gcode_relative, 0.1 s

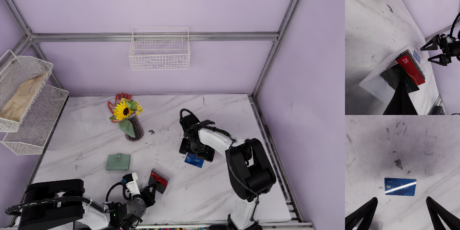R 317 -179 57, 14 -5 -99, -33 -94 0, 93. L 179 12 46, 77 -47 -42, 2 -64 76, 0. Camera -115 -65 882, 63 -1 -78, -2 -100 0

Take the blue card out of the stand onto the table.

T1 G91 G1 X-0.3 Y1.0 Z-0.3 A0.1 B0.1 C-0.4 S93.4
